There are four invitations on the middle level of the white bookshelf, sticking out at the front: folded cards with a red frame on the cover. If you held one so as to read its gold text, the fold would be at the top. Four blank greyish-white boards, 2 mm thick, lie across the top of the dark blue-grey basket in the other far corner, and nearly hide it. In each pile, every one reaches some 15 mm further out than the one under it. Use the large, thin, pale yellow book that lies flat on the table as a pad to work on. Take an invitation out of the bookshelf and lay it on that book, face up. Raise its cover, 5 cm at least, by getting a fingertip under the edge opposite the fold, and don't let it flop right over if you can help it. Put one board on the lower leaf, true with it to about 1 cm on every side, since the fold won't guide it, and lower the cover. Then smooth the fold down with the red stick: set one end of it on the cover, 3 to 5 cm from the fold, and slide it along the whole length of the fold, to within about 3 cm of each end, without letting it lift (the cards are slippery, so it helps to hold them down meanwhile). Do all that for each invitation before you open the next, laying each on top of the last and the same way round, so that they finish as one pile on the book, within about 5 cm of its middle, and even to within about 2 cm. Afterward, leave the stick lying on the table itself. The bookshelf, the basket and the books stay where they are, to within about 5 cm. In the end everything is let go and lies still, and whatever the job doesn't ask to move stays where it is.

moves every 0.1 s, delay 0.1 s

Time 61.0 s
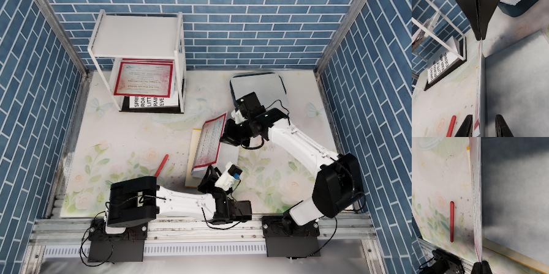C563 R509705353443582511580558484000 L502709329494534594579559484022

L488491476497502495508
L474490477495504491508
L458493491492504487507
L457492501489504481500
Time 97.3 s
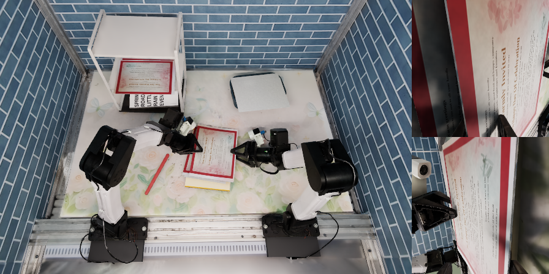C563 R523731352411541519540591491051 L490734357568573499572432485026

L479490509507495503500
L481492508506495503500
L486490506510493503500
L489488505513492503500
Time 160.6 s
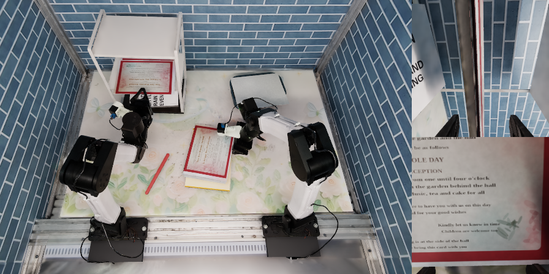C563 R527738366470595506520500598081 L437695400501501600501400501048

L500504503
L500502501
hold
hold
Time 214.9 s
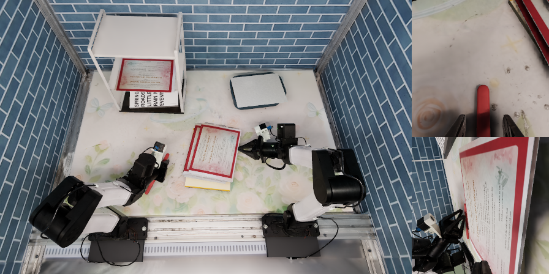C563 R529725354412542521540591487000 L454738347531565570591501459036

R517517505503496500500 L501508504503499498500
R505519502503496500500 L502502504503499498500
R494519501504496501500
R487514503503496501500 L499502499
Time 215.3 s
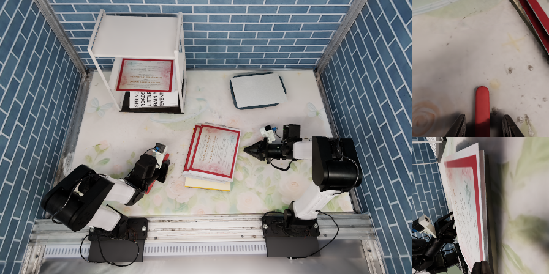C563 R535732357412542521540591487000 L455740348531563571591501459036

R481509503503497501500 L498502499
R479501503502497501500 L498502499500499500464
R481500503 L498502499500499500464
R484502503 L498503499500499500486
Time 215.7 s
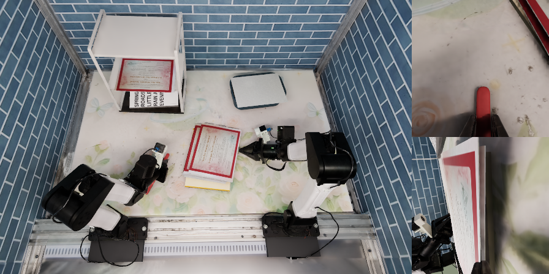C563 R529734357410540519539592492000 L455740348531563571591500460012

R485504502 L498503499500499500489
R485506502 L498502499499500500489
R485506502498500498500 L499502499499500500489
R489506502 L499496498497500501490
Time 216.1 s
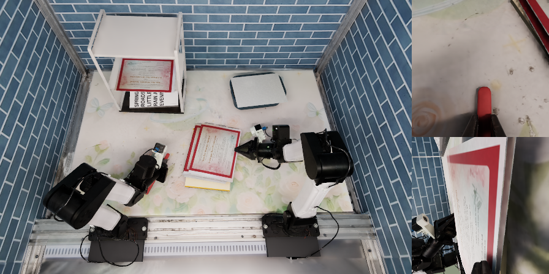C563 R525733358410539518538592492000 L454740349531562572592500460012

R494506502 L500489498496500502490
R506501500499501497500 L502477500493501503490
R515497498499502497500 L506466505490501504490
R515485497499507494500 L516466514484504508490
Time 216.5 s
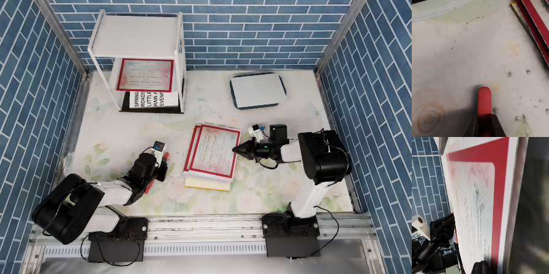C563 R524734357410539518538592491000 L455735349531563571592500460012

R512471499499511492500 L524473516477506511490
R501472503499514492500 L527489516474508514490
R494482509496517493500 L525500511474508514490
R490497510492518494500 L523505506476509513490
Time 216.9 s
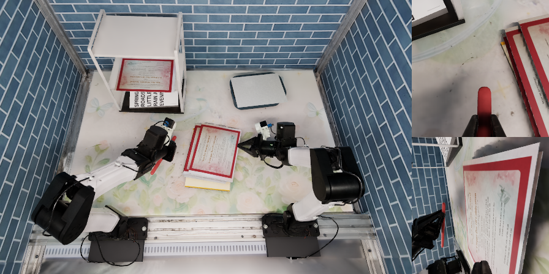C563 R527724358414542528541591491000 L464722361528574561591500459012

R488503516493520494500 L525502507478510512490
R487500524497521495500 L528496511480510511490
R486497528500522496500 L530493513482510510490
R486496530501523496500 L530495512483509510490
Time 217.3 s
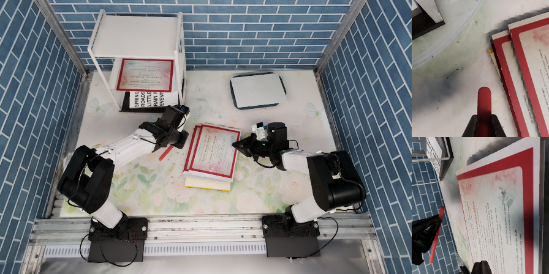C563 R521725361421549538543587476000 L474722371522588542588501452012

R486498532500524497500 L530498509483509510490
R487499532500523497500 L528500508484508509490
R483497538500526497500 L528508503487507507490
R482493541502527497500 L525513499490505506490
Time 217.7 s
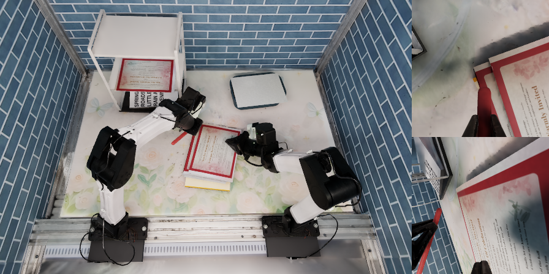C563 R516726364429552547541585467000 L484721378519593532585501448012

R486491536503523498500 L517512493492504504490
R490493532503523498500 L509506493494503503490
R493495529502521498500 L503498494496502501490
R490495527502519498500 L502494497
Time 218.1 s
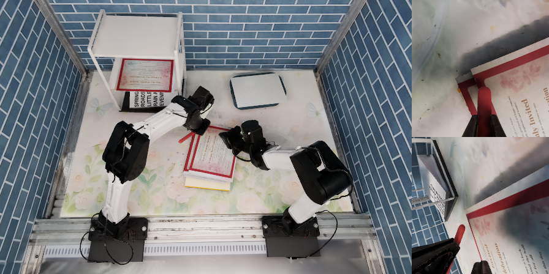C563 R510726372440554559536584460000 L489726378515595526583501445012

R492494524502517498500 L502495498
R497499519501514498500 L502496497
R499504514501511497500 L502495498
R500508511500509497500 L502497498
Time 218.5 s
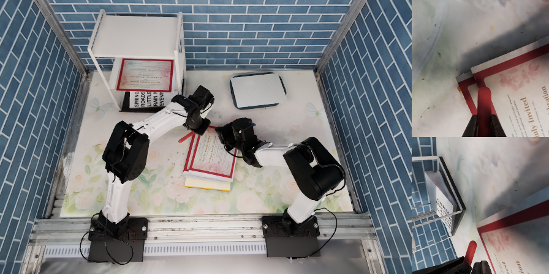C563 R506725377447554566531584456000 L490725378516596525583501445012

R498507510501508497500 L501499498
R496503511502507498500 L500501498
R495501511503506499500 L500502498
R496498511503505499500 L500501500
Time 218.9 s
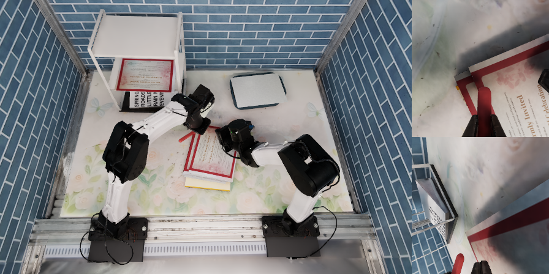C563 R506729378452557566531582452000 L490724377516596524583500444012

R496495510504504499500
R496493509504504499500
R496493508504503499500
R497494508504503499500
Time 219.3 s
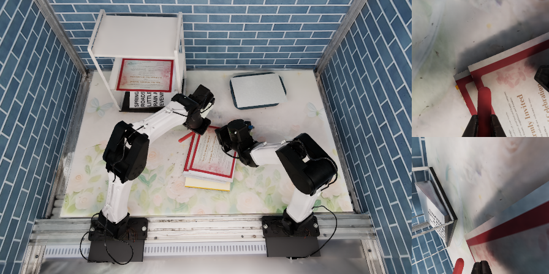C563 R506730378453557567530582452000 L490724377516596523583500444012

R497494508504503499500
R498495506503502500500
R499497504
R500499502
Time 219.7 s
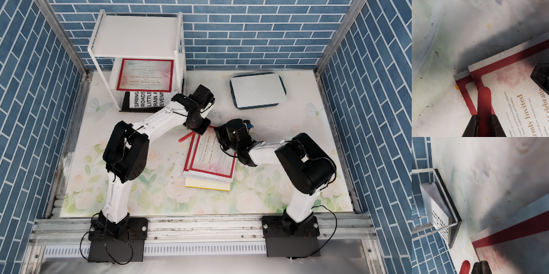C563 R506728380454555570530583454000 L490724377516596523583500444012

hold
hold
hold
hold
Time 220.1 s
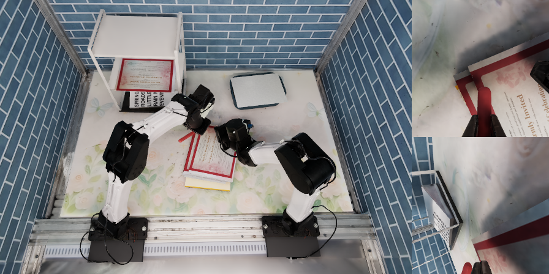C563 R506728380455555570529584454000 L490724377516596523583500444012

R509502499500501500500
R518504499
R522508498 L510501500
R521511496 L517502500
R515509496 L520503499
R508510495 L516507496
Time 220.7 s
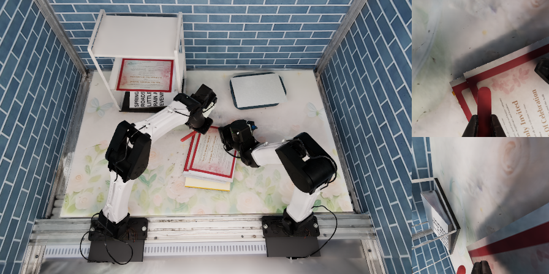C563 R510730381456555572528584453000 L495725378517596524582500442012

R506513494 L509509496499499501490
R507516493 L505509498
R507516492 L503508500
R507514493 L502506501
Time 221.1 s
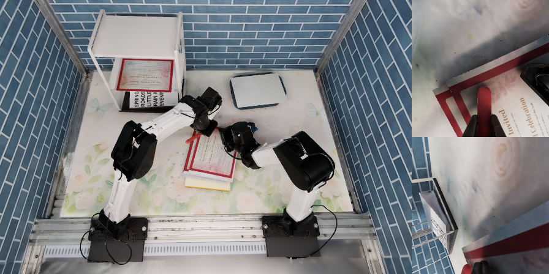C563 R511732380456554572527584453000 L497727377517596522581499442012

R507513493 L501506500
R507514492 L500508500
R508516491498499498500 L499509498
R508516491497499497500 L498509497
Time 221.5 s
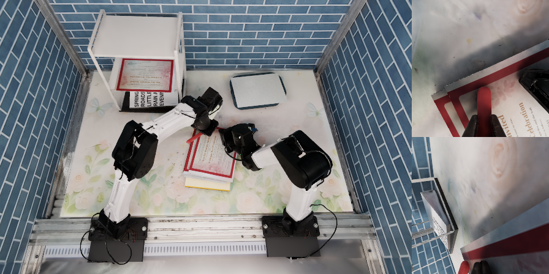C563 R511733380455551573526586456000 L498728378518595524582499442012

R508516491496499497500 L497509496
R509516491495499496500 L496509495
R509516490495499496500 L496509495
R509516490495499496500 L496509495
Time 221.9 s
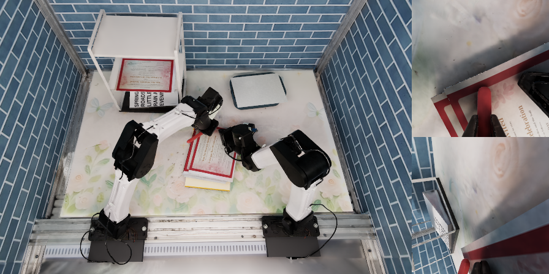C563 R511733380454550573525586456000 L498728379519595524582499442012

R509516491495499496500 L496509495
R508516491495499496500 L496509495
R508515491495499496500 L495508494
R507515492495499496500 L495508494498500502490
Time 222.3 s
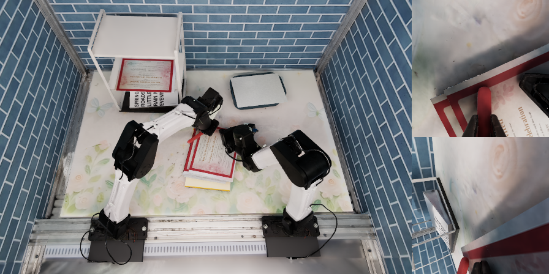C563 R511733380454550573526587457000 L499728379519595525582499443012

R506515492495499496500 L495508494498500502490
R505514493495500496500 L494508494498500502490
R505513493495500497500 L494508494497500503490
R505513493495500497500 L494508494497500503490
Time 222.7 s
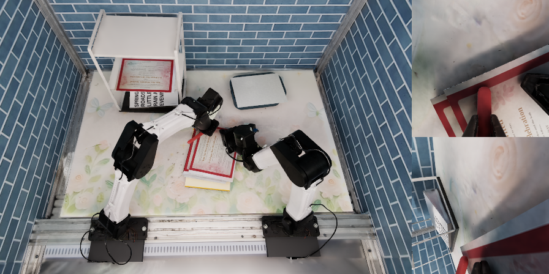C563 R511733380454550573526587458000 L499728379519595526582499443012

R504513493495500497500 L494508494497500503490
R505515493495500497500 L491508482497500503490
R505516492495501497500 L488508471497500503490
R505516492495501497500 L485508458497500503490
R505516493495501497500 L483508449495500504490
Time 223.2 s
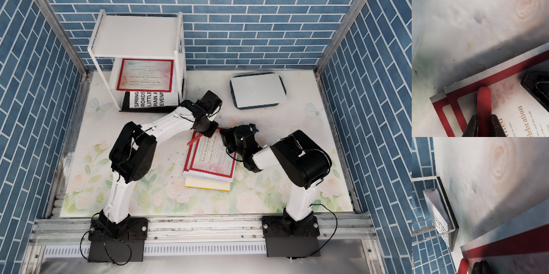C563 R512733380453549573526587458000 L498728376520593530582501443012

R505516493495501497500 L482508445494500504490
R504516493495501497500 L482508446493500504490
R504516493495501497500 L481508446493500504490
R504515493494501497500 L480508446493500504490
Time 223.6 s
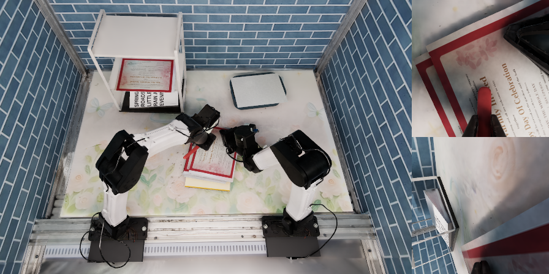C563 R512733379453549573526587458000 L495728364520593531582501443012

R504515494494501496500 L479508445493500504490
R504515494494500496500 L479508444493500504490
R504515494494501497500 L479508445493500504490
R504515494494501497500 L479508445493500504490
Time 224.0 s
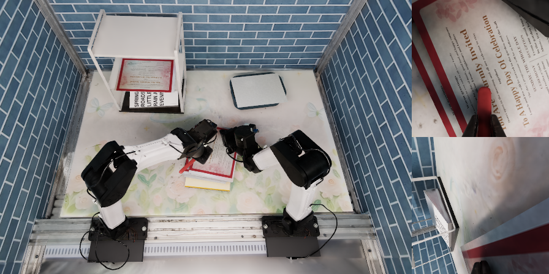C563 R512733379453549574526587458000 L492728350520593531582501443012

R504515494494501497500 L478508446493499504490
R504515494494501496500 L478509446493499504490
R504515494494501496500 L478509449493499505490
R504515494494501496500 L478509451493499505490
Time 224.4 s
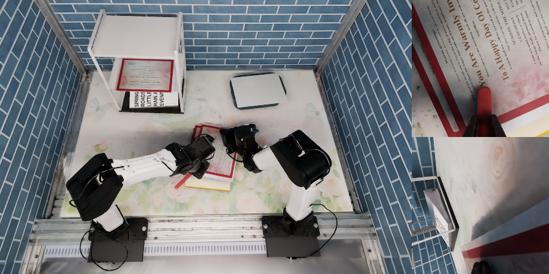C563 R512733379453549574526587458000 L489729335521593531582501442012

R504515494494501497500 L479501461492499505490
R504515494494500497500 L480493469492499506490
R504515494494501497500 L481482475493499506490
R504515493494501496500 L484471477495499504490
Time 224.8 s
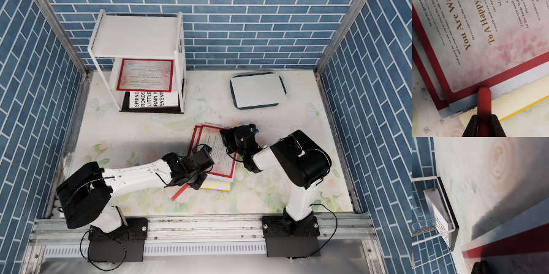C563 R512733379453549574526587458000 L487728327519594528582501442012

R503511495494501496500 L479466492499499499490
R502506496494501497500 L475464510505498494490
R502504497494501497500 L475471517506499493490
R501500498495501497500 L470489521509498494490
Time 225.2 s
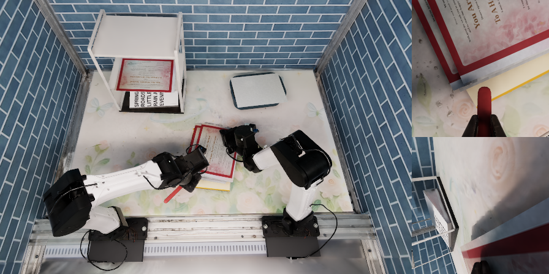C563 R512733379454550573527586457000 L479720326519594529583500445012

R501495499496501497500 L470502523511497494490
R500493500496501498500 L474506523512497493490
R499485501497501498500 L478502530515496490490
R498477503 L482499536519496487490
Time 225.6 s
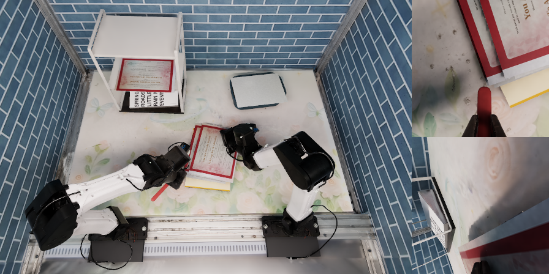C563 R512733379455554571529584454000 L469725329519592534586501449012

R498473504 L484498535519496488490
R497467505503500501500 L488496534519497488490
R495460509505500503500 L493493533519498489490
R493455512507500504500 L494491531518498489490
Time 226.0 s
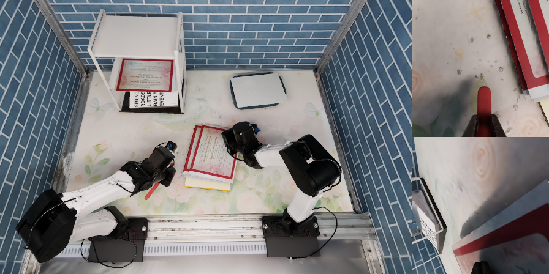C563 R514733376458563566533578447000 L459732337522585547590502456012

R490451515509501506500 L497489528516499490490
R488450519512501507500 L502485523514500491490
R487450521514501509500 L503484521513501492490
R485450523515501509500 L502486518511501493490
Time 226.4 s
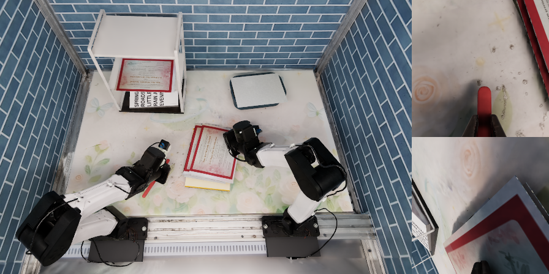C563 R516733374461568562536574443000 L456733341524580555591501458012

R485450524515501510500 L500487517510500494490
R485450524515501510500 L500488516510500494490
R485450524516501510500 L500489515509500494490
R486453522515501509500 L499490515509500495490
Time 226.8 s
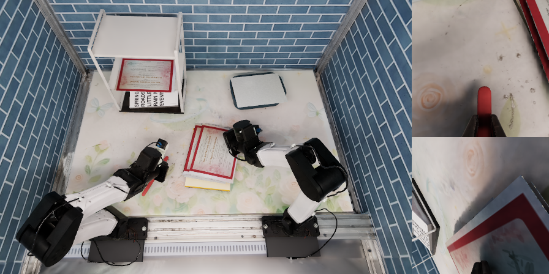C563 R515730375459565564535576445000 L454734343525576559592501460012

R489464517512501507500 L500490514508501495490
R493478512508501505500 L502489512507501496490
R497490507504501503500 L503488511507501496490
R498496503 L504488509506502497490
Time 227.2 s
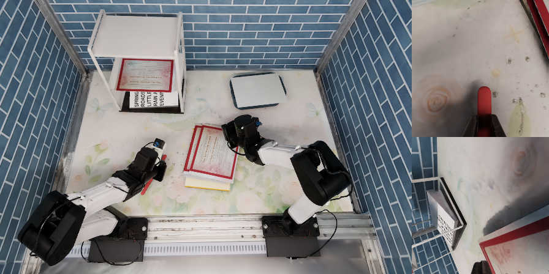C563 R513722379457557570530582452000 L453734345525575562592501461012

R499499502 L504489508505501497490
L503490507505501497490
L503490507504501497490
L503491506504501498490
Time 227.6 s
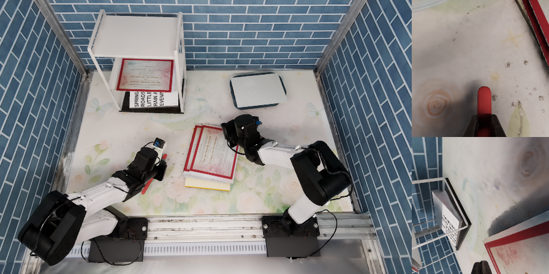C563 R512721380456555571529584453000 L453734346526573563592501461012

R500502499 L502492505503501498490
R500502499 L502493503503501499490
R500502499 L502495502
R500502499 L501497501
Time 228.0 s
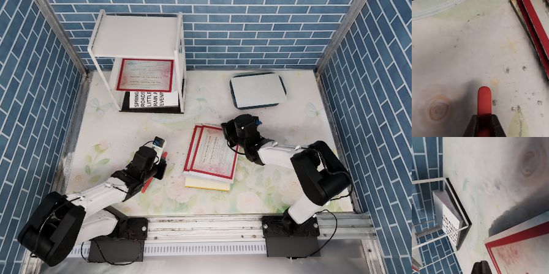C563 R512720380456555571528584453000 L453732347528571565592501460012

R500502499
R500502499
R500503499
R500502499
R500502499
R500502499
R501502499
R500502499
R500502499
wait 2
R502502498500496497514 L500508500501500499490
R503502496500493494507 L500515500503500498490
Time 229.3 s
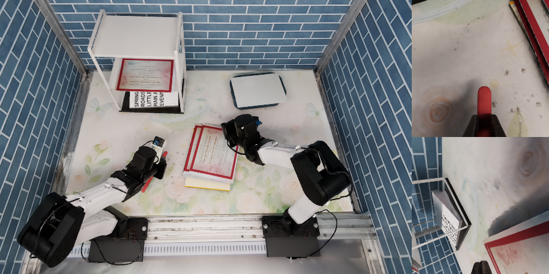C563 R512721380456555571529583453003 L454731347528570565592501460012

R505502493501488490508 L500522500504500498490
R506500490502483487500 L500523500505500497490
R508497490503479485510 L503513504507500496490
R508493489504477485507 L504504507508500495490
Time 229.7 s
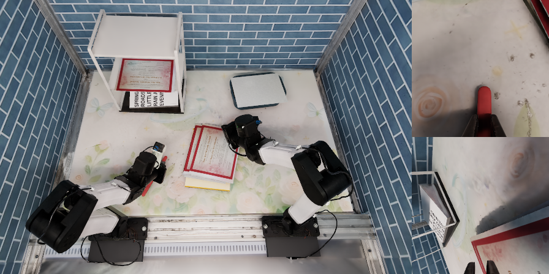C563 R514724377456561565543578456014 L453740346529569566591500460012

R507492488505475484511 L503501505506500497490
R506493486505474484508 L501500503504500498490
R507495485505473484511 L501500501502500499523
R507496485504473484507 L500501500501500500523
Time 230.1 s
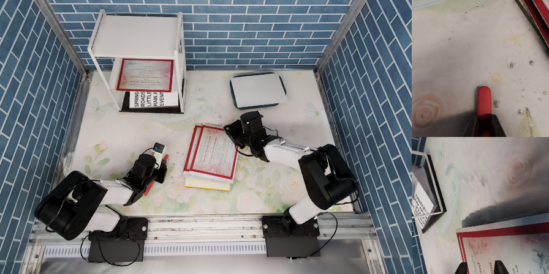C563 R517723375453567558563571469028 L454739347531565569591500460015

R507496485505473485511 L499503499500500500518
R507495484505472485508 L498504498
R507495484505472486511 L498498498
R507494484505472486507 L499491498500500500500
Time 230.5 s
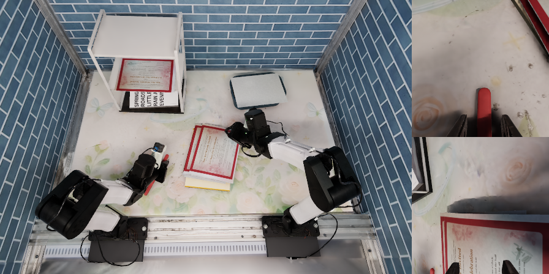C563 R520724372452572550577562485040 L454739347531565570591500460033

R507495484505472487510 L500481499501500500500
R507496484505472487507 L500476499502500500500
R508496484505472487509 L496479505501495496500
R508496484506471488505 L493484510500490492500
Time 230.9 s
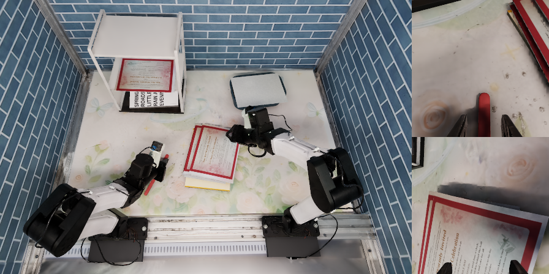C563 R523725368453579540587548509054 L454732348533560573591499460033

R508497484506471489507 L489487514499485488505
R508498483505471489505 L488483519501482484505
R507498483505471490506 L488477524503481481505
R507499484505471490500 L489472527506480478500
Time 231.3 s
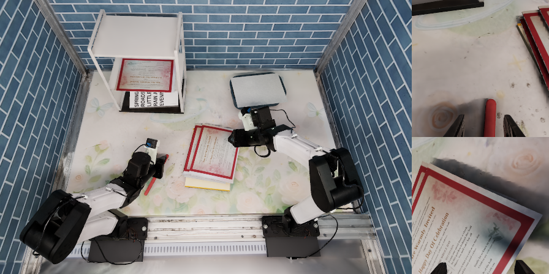C563 R526726365454583533588537530062 L451731350530558575595490470038

R508501484505471490505 L489469529507480477500
R508503483504471490500 L489469529508481477500
R508504483504471491500 L489468529508481477505
R509505484503471491500 L488467530509482476505
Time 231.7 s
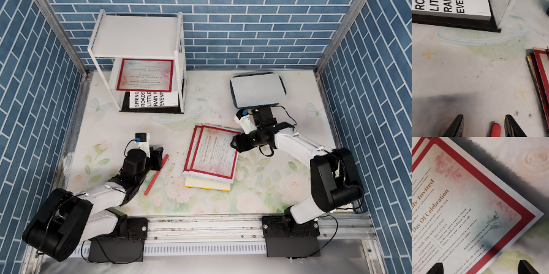C563 R528726362457587526581524554067 L448725356527550583595472486040

R509506484503471491506 L488466530509482476505
R509507484502471491506 L487466530510482475500
R510508483502472491506 L488465529511483475500
R511509483501472491500 L487465528511483475500
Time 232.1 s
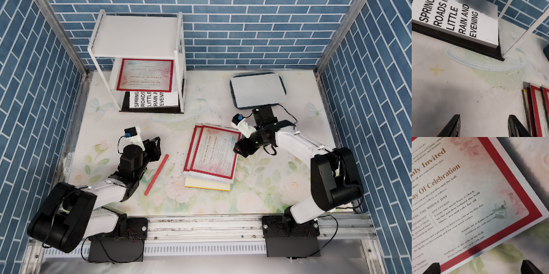C563 R531728359460590519564512576074 L444718364521538590587451500046

R512509483501472490500 L486464529512484475505
R512509483502472490500 L486463529512484475505
R512509483501472491505 L485464529512485474505
R512509483501473491505 L485465528513486474500
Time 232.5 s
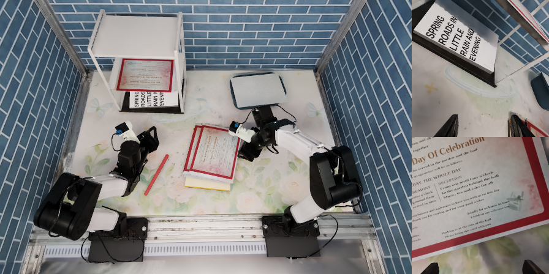C563 R534729356466593513543503590077 L441712371515527595574433507051

R508515485500477493500 L485466528513487474500
R505521487499482495500 L487467528512488473500
R498524490498488497500 L488467529512489472500
R493525491497493498500 L489469529511490472500
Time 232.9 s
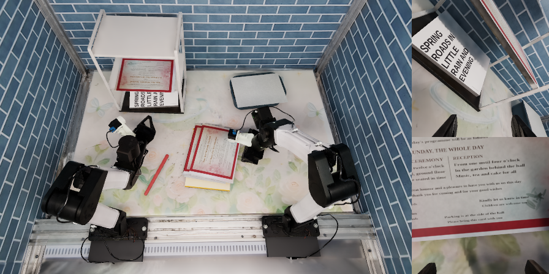C563 R536733355470595510527498596080 L438705379510515598555417507052

R489519492497495499500 L491475529509492471500
R486512493497496500500 L493478528507494471500
R486507494497498501500 L495481529506495471500
R486504496497499501500 L496483529505496471500
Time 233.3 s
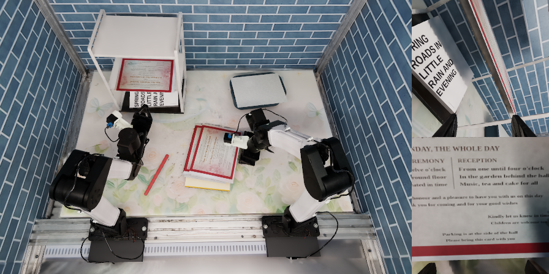C563 R532737355471595508522498598080 L437700387506507600531405504052

R486502498 L497487531503497475500
R487502499 L497491530502498480500
R489502497497500501500 L497493527502499484500
R491502496497500501500 L498498520500499489500
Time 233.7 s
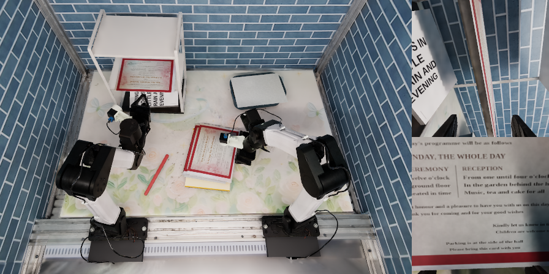C563 R529738356471595508521498598080 L436697396504502600511401502052

R492502496497500502500 L499499516500500492495
R493502496497500502500 L500498515500500494495
R493502496497500502500 L499499515500500495500
R492502496497499501500 L499500514499500496500
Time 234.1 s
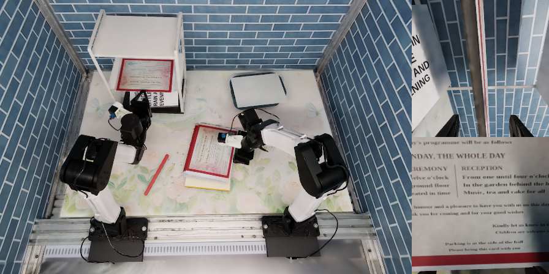C563 R527738356471595508521498598080 L437697400503501600506400501048

R492502496497499501500 L499501513499500496500
R493502495497499501500 L499502513499500496500
R494502494497500501500 L499503513498501497500
R496502494497500501500 L498503510498501498500
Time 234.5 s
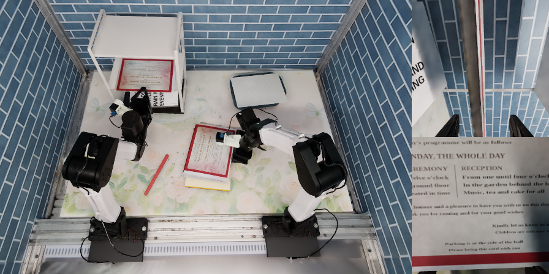C563 R526738357471595508520497598080 L437697403503501600503400501048

R496502494497500502500 L498502507
R497502495497500502500 L499502505
R497502495497500502500 L500503505
R497502495497500502500 L499503505
